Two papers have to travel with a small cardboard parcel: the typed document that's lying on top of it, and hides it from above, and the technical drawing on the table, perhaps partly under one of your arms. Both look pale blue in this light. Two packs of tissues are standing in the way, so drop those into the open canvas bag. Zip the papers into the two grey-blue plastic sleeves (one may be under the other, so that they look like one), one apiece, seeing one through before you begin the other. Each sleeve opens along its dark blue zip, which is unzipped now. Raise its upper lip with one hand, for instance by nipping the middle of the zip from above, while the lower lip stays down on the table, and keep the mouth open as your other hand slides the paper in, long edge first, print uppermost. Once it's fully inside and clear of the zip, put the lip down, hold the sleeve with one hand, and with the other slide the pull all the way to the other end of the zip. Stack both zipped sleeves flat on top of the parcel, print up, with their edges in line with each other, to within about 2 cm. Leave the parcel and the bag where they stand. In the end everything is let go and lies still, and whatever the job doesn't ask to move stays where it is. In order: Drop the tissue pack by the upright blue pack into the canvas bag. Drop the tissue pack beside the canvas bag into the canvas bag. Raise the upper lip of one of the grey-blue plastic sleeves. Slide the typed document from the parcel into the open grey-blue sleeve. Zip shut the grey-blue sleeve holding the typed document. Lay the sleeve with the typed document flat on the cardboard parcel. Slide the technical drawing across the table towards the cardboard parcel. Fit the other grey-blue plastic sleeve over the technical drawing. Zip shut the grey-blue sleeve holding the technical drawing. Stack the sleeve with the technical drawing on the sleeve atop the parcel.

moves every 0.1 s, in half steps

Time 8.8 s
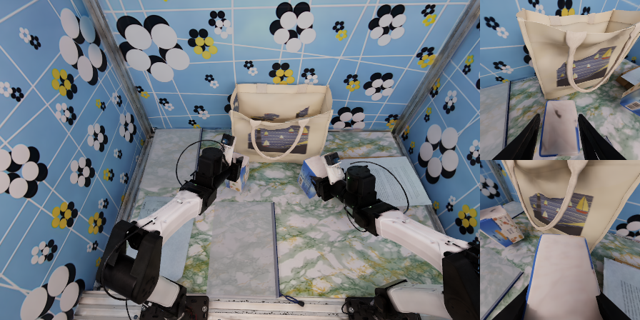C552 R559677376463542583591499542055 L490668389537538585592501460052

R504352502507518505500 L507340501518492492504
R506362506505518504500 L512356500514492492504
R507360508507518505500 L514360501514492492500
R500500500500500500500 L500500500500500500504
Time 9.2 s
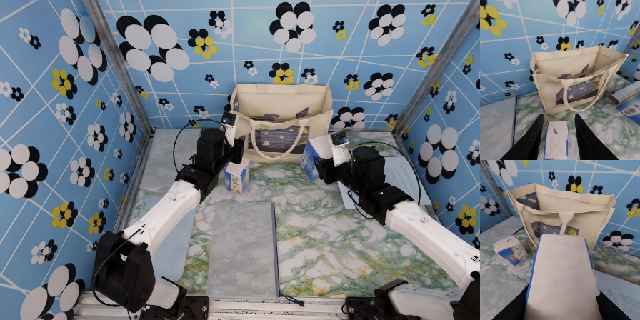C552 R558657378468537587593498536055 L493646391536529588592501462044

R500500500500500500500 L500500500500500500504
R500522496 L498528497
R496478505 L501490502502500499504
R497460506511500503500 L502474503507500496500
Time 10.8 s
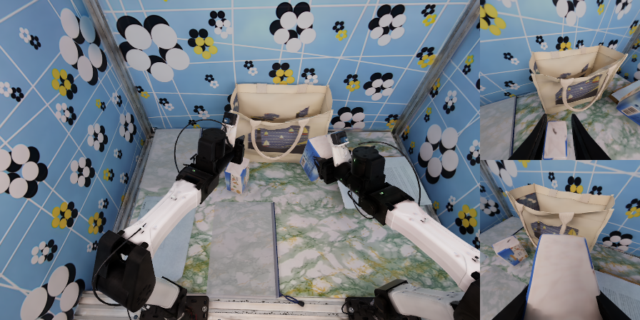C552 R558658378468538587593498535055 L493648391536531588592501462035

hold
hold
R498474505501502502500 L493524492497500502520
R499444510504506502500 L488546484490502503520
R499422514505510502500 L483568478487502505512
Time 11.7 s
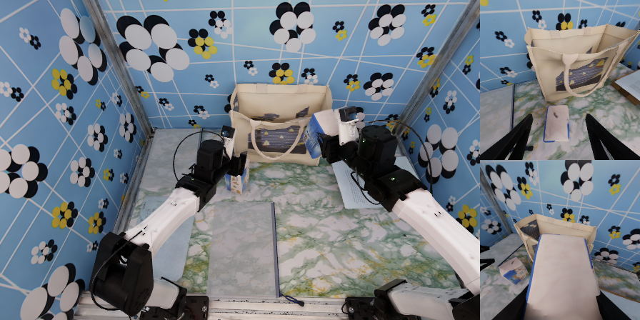C552 R557633381472526592595497530055 L490662386536541584592501461080

R503456517491516500500 L483584475484502504517
R502460515491514500500 L485578478485502506509
R503484510488512500500 L490560483489502504500
R503494510487510498500 L493552488492502502500
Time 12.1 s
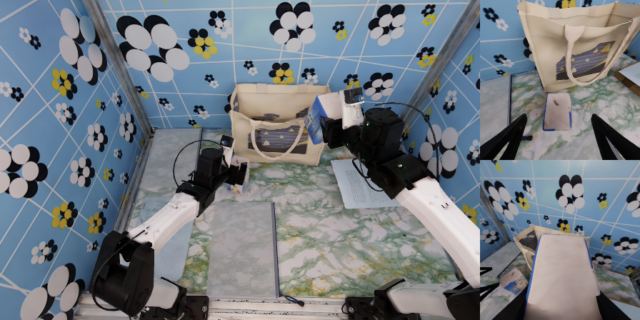C552 R558621383476523594597498525055 L488671384535546581592500460092

R500502509487510498500 L495552491495502503500
R499500510490510499500 L493558492493502504500
R499500510490508499500 L494558494493500504500
R500502509490508499500 L495554496493500504500
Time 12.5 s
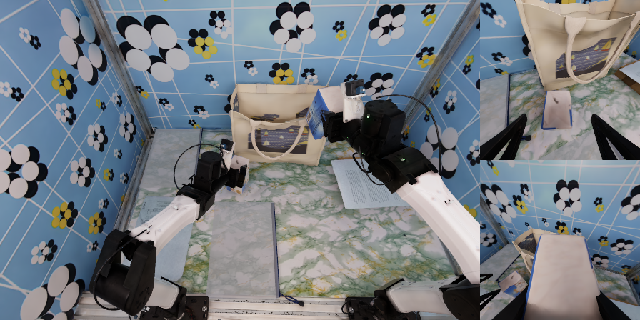C552 R557617384478523595597498523055 L488674384536546581592499460092

R500506509490506499500 L497554495491500505500
R499510507490506499500 L497554495491500505500
R498512508490506499500 L495552496491500505500
R498512508491506500500 L494554494490500506500
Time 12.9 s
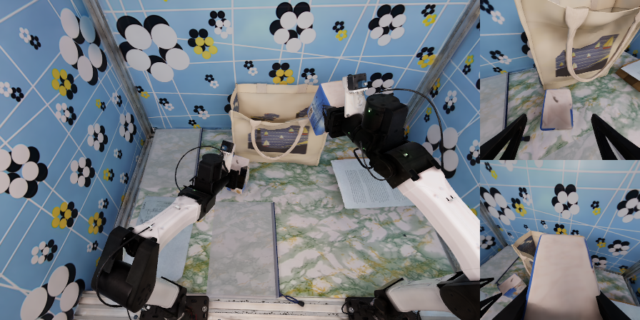C552 R558613385480522595598498521055 L488677384536546581592499460092

R498512508491506500500 L495554491490500506500
R497518506491504500500 L495548491491500505500
R497520506490504499500 L495546491491500505500
R496524505490502499500 L495542491491500505500
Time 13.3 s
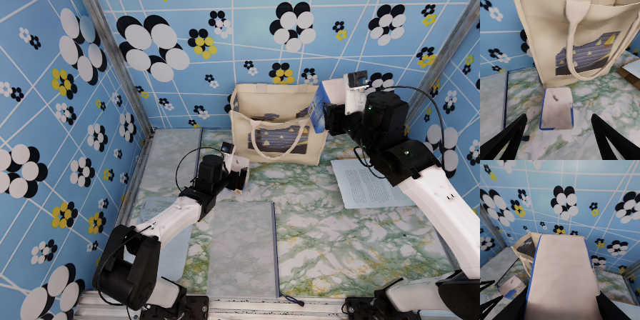C552 R558612385481522596598499519055 L488678384536547581592499460092

R496524505490502499500 L495540491491500505500
R496526505492502498500 L493540492491500505500
R496524505493502499500 L495540491491500505500
R497522506493502499500 L496536493491500505500
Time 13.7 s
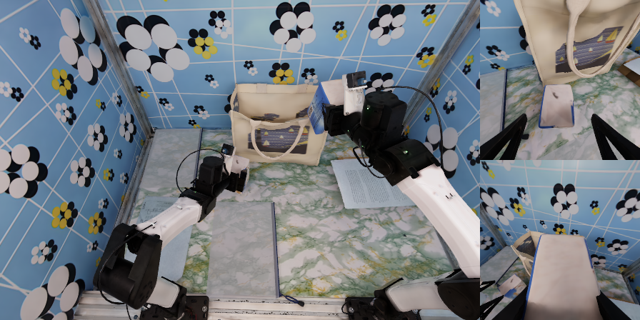C552 R558613385482524595598499519055 L488681383535549580592499460092

R498518505495502498500 L495522496495500503500
R499512503 L497508499
R500504500
hold
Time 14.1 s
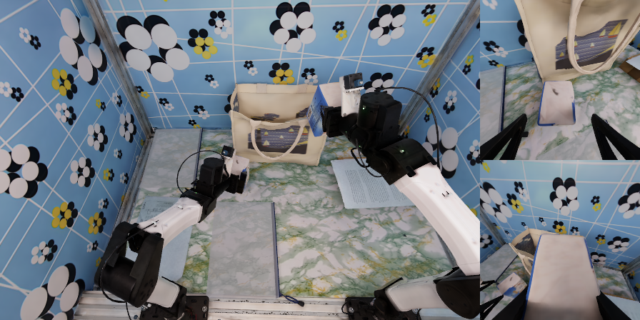C552 R557615386483526595598498518055 L488683383535550579592499460092

hold
hold
R498498529503502501490 L502518508
R497498559504506502490 L507536517502502499500
R497496587506508503490 L511552524
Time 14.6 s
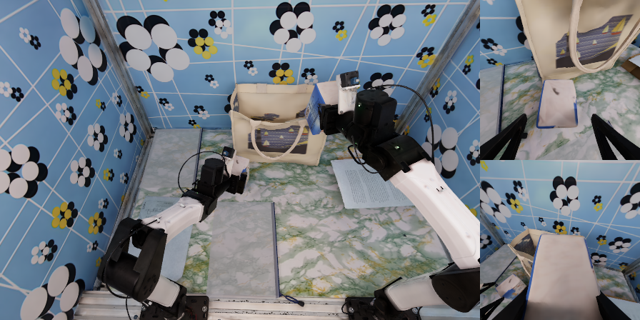C552 R556616390483527595598498518055 L488687384534551579592499460092

R498494570506506503490 L509536520
R507486569509508504490 L513524523510504497500
R507474572513508506490 L514516529513504495500
R506466588516510507490 L516530532513504495500
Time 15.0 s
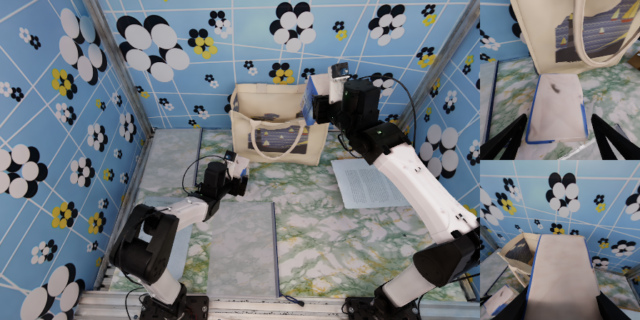C552 R554617402486526596599499515055 L489695387535551579592499460092

R507478569512508505490 L513524523510504497500
R507488569509508504490 L511502515510502497500
R507488565509508504490 L508480509510502497500
R509480568511508503490 L508478509510502497500
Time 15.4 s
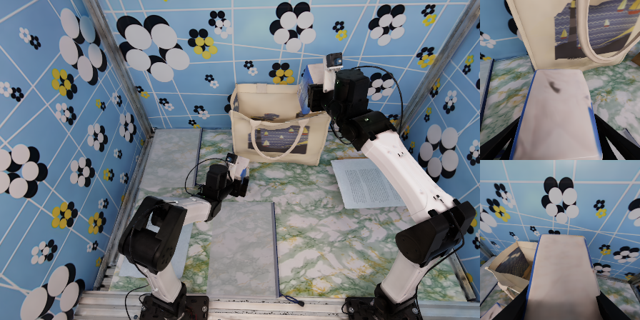C552 R553617413488523597599499512055 L490699389535550579591499460092

R510488559508508502490 L506484506506502499500
R512492549506506503490 L506486506506502499500
R512492541505506502490 L505488504
R512492537505506502490 L504490502
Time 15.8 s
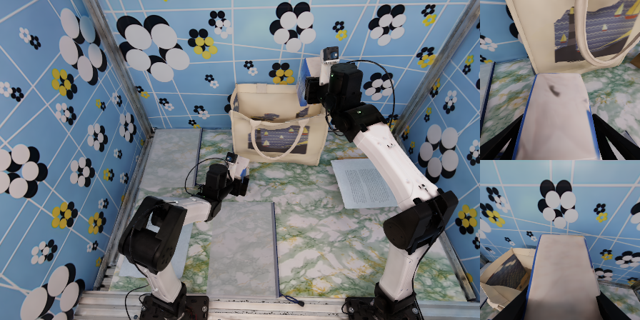C552 R553616420490520597600500510055 L490697389536548580591500459092

R513496534505504502490 L503494501
R512500530 L503496501
R513502527 L503496501
R511498528 L503496501
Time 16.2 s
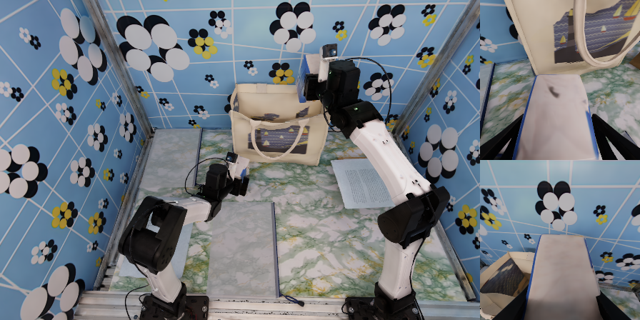C552 R553616424492519598600500509055 L490697389536548580591500459092

R510498526503504501490
R508498523
R509504516 L501498502500500500492
R510508510 L501498502500500500492
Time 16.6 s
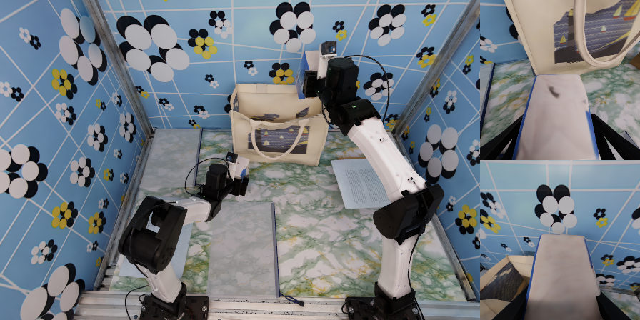C552 R553615426492518598600501508055 L490697390536548580591500459087

R511508507 L501496502500500500484
R511506507 L501496502500500500484
R511506507 L501498502500500500484
R511506507 L500498500500500500484
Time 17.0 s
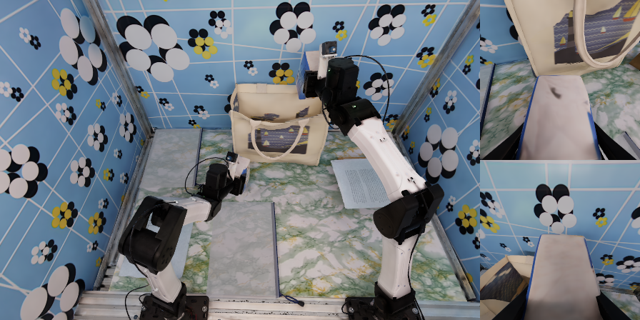C552 R554615426493518598600501507055 L490697390536547580591500459064

R508506507 L500500500500500500484
R505502504 L499500498500500500484
R500498500 L499500498500500500484
R497496499 L499500498500500500484
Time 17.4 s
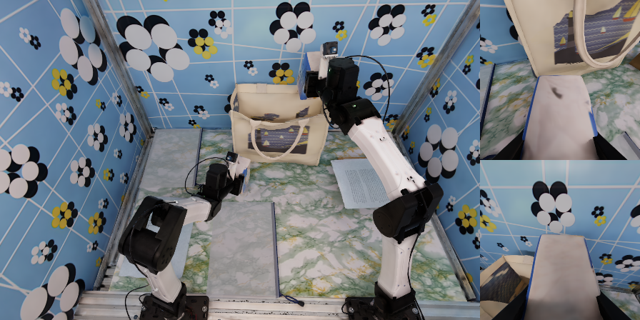C552 R555616427493518598600500507055 L490697390536547580591500459055

L500500500500500500492
L500500500500500500492
L500500500500500500492
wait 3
R498522504493498499490 L498470497502500499490
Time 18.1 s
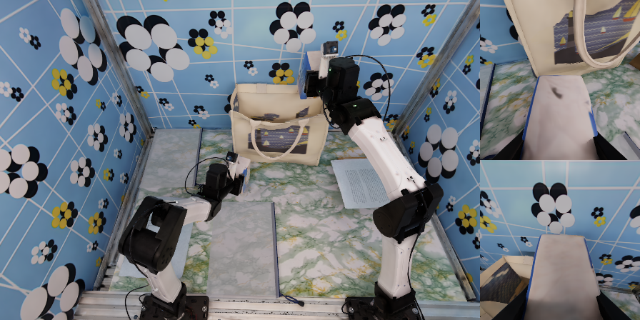C552 R555616427493518598600500507055 L490697390536547580591500459055

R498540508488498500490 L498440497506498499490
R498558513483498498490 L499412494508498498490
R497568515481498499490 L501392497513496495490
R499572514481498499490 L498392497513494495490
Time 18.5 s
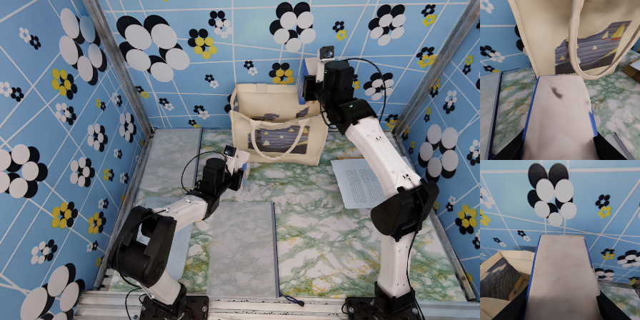C552 R554623429494525597600500506055 L490684389537543582591500459056

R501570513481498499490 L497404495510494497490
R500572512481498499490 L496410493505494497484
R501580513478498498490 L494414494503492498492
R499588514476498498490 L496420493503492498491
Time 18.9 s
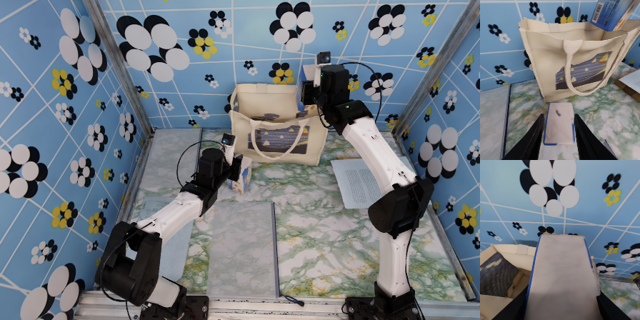C552 R554630431494531595600500506055 L491667389537536586592501460042

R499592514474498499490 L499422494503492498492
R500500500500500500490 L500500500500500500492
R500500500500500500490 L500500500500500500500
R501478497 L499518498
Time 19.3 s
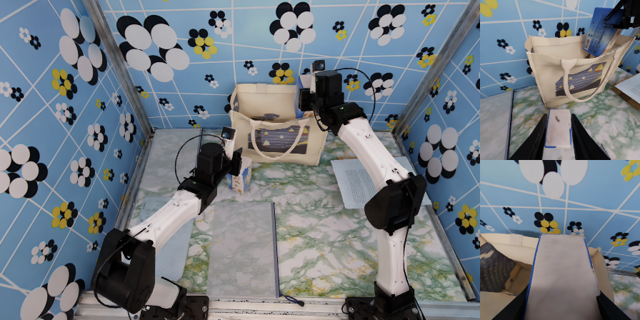C552 R554639432494539592600500506055 L491660388537533587592502460034

R501478497 L502512499
R500476496505500502490 L500512500
R502500499498500501490 L495534496492502502529
R502524503489498501490 L491558492488506502529
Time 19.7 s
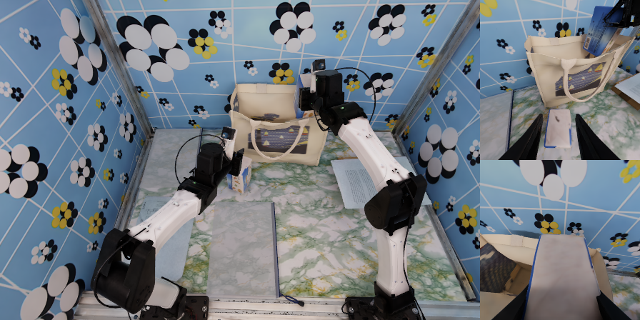C552 R554638432494538592600500506055 L491661388538533586591501459054

R502528503489498501490 L488580486482508505540
R502530503489498501490 L484594484479510507529
R503530501491498500490 L490588487481508506519
R500522500494498501490 L494584490484506504505
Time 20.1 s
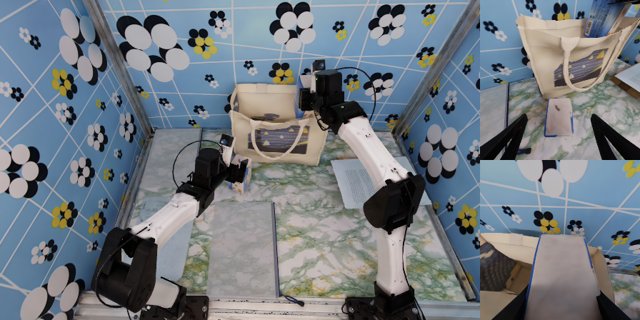C552 R554640432494540591600501506055 L490670386540540582590500456091

R500518500 L497578490485504506500
R500518500 L494558494490502503500
R501518502496498500525 L495546498493500504500
R503518501495500498525 L495542498
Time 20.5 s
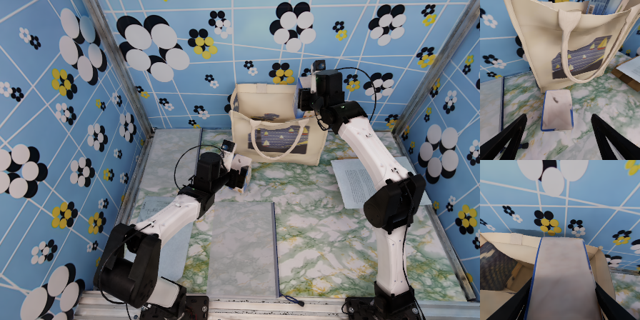C552 R554640432493541591600501507062 L490676385541544580589500455092

R502516499496500498517 L495546498493500504500
R500514500 L494548497493500504500
R499512498 L494544497493500504500
L494544497492498502500
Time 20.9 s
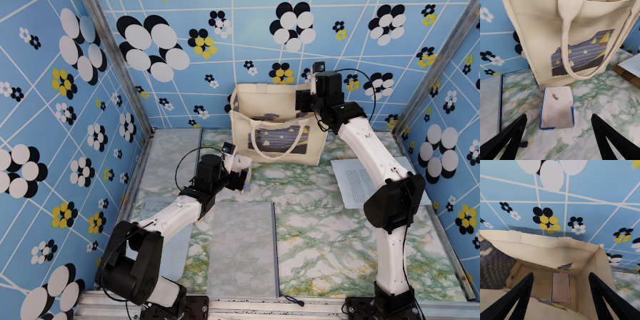C552 R554642432493542590600501507079 L489679385541546579589500454092

L494544497492498502500
L495540498494498501500
L495534498
L495528498
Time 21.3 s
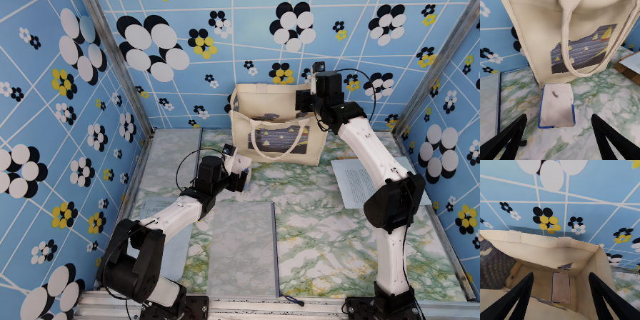C552 R554642432493542590600501507079 L489682385540547578589500454092

L493526499
L493526499
L495526498
L495524498
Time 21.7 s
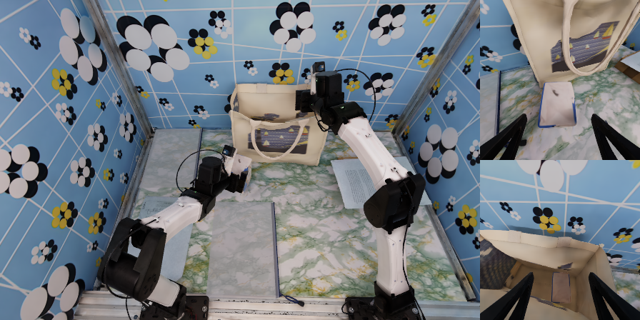C552 R554642432494542590600501507079 L489684384540548578589500455092

L497514499
L496504500
L498498501
hold
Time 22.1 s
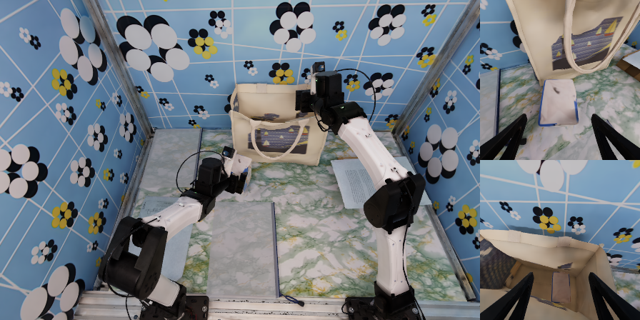C552 R554642432494542590600501507079 L489685384539549578589500455092

hold
hold
R503488473500502504500 L504520507503502498500
R503476445499504507500 L508540514509502495500
R507456420501506511500 L512558521510504494500
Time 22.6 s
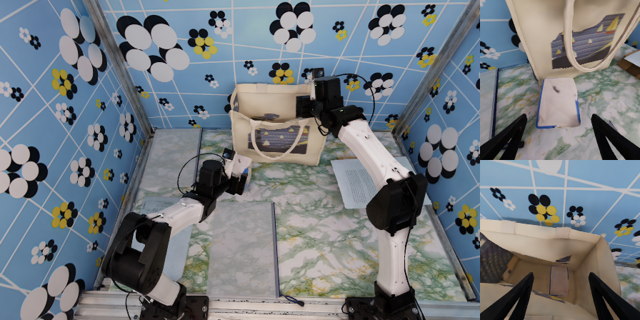C552 R556648429495548588600499506079 L489690385540548578589499455092

R504424434511504515500 L510538517511504496500
R501408428514504517500 L513518523517504493500
R504418426513506518500 L516508528523504492500
R504438415507508517500 L518524531520504491500
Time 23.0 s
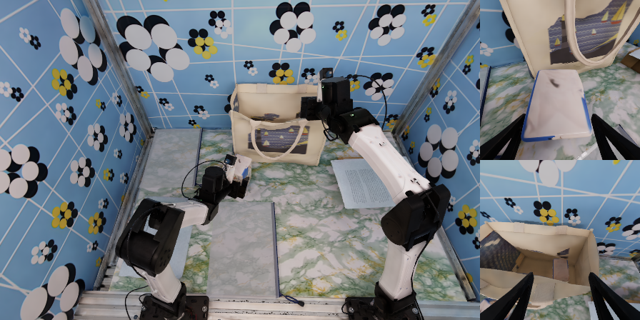C552 R557639418495546589600504504079 L490698388542544579589499454092

R502448435506506515500 L512522521515502494500
R510456432506508519500 L512512521513502495500
R522470425504510523500 L514502524513502495500
R529482417502512524500 L516512528510502497500
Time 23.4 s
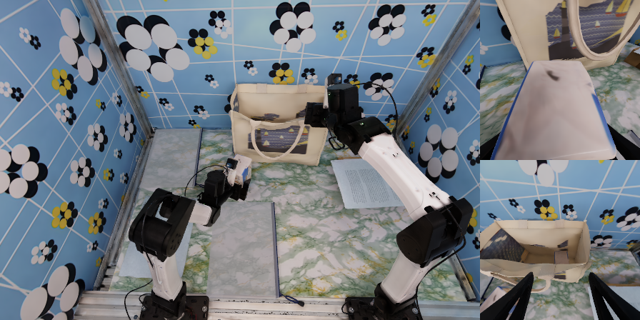C552 R559638407496547588600509500079 L491704390543541580588499453092

R535484420506514531495 L513510523506502499500
R540490429509516536495 L512490521508502498500
R546504435510518538495 L510474517510502497500
R528494461511512531500 L509476516508502498500
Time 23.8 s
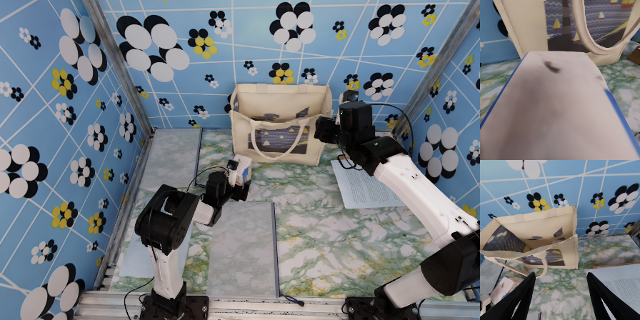C552 R565642394497548588598520493073 L492706391543541580588499453092

R534496467512514533493 L510480513506502499495
R537498463511514535494 L509482511506502499495
R547512448508514539500 L508486509504502500489
R534496462510510534500 L505494504503500501489
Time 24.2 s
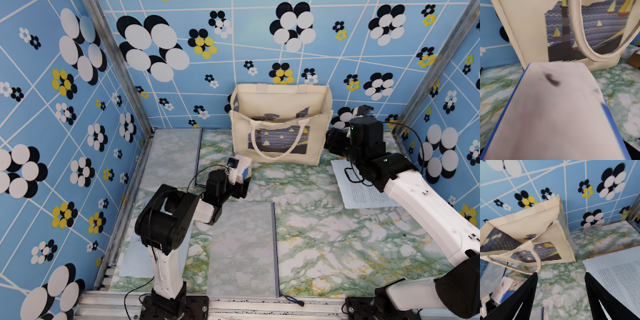C552 R572648387498549587594531484067 L493704393544538581588499453082

R530492464513510534495 L503498501500500500489
R531500462513510534495 L502502499500500500489
R542520449507514537500 L500502500500500500489
R531504462509510532500 L500502500500500500489
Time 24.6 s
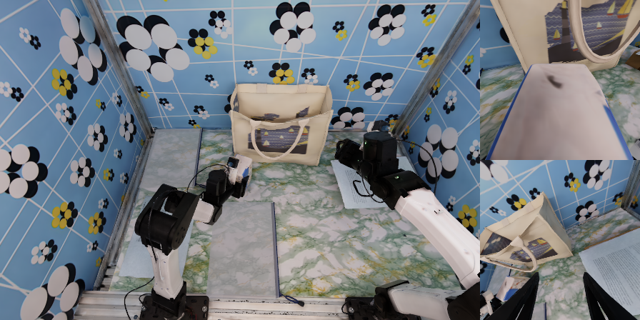C552 R578653381499548588589541479062 L493704393544538581588499453067

R528498464512510533495 L500502500500500500489
R528506461510510534495 L500502500500500500489
R540522450506512535500 L500502500500500500489
R529508463508508530500 L500502500500500500489
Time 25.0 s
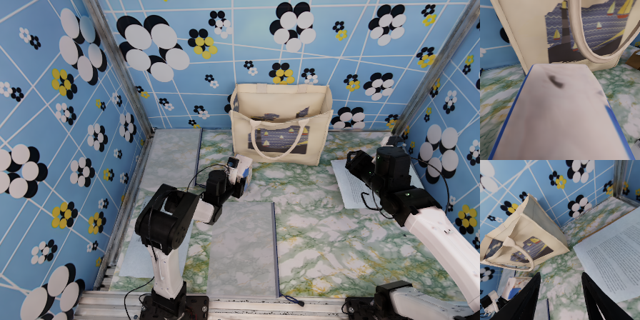C552 R586659373500548588580553471058 L493704393544538581588499453056

R528506464509508532495 L500502500500500500489
R528514464509508532495 L500502500498500501495
R539528450506512535500 L499502498498500501495
R526514465507508528500 L499502498498500501495
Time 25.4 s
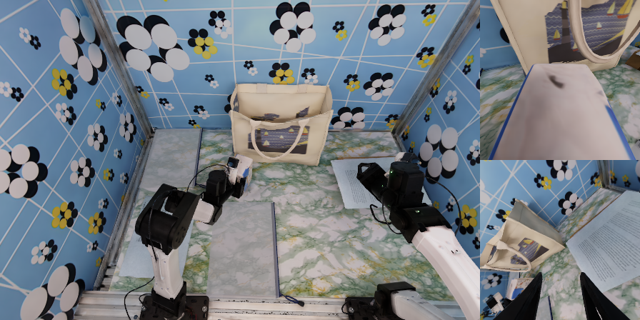C552 R593665365501548588570563465053 L493704393544538582588499453055

R523514468508506530495 L499502498498500501505
R526522469508506530495
R537538460505510534500
R523522471507506528500
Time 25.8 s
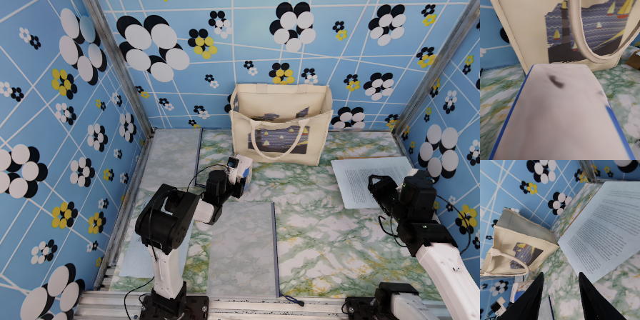C552 R600672359502549587558570459049 L493704393544538582588499453055

R519520477508504530500 L499498498
R523526480509504532500 L499496498
R532536475508508535500 L499494498
R533542477506508535500 L499488498
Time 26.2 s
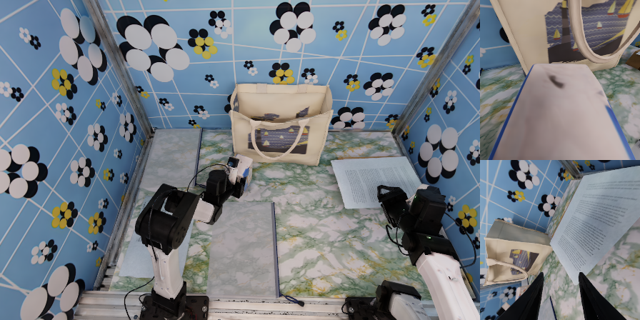C552 R607680354503550586544577454049 L493704393544538581588499453055

R530538483509506536500 L499484498
R527536487511506535500 L499480498
R528538489513506534500 L500474496
R527542491511506535500 L497470495
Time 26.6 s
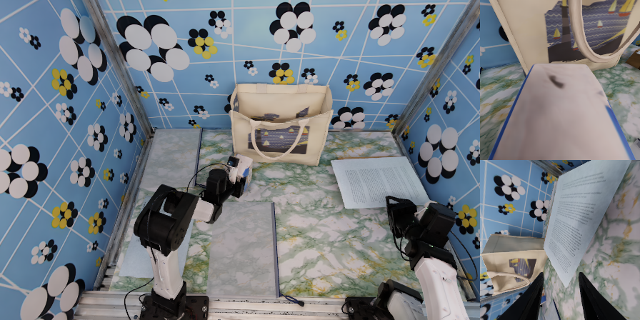C552 R615690350502551586526583450049 L493704393543540581588499453055

R528538496511506531500 L498466497
R515516503513500523500 L499468498
R512504505514498517500 L500468500508500498500
R512502505515498514500 L501468502508500498500
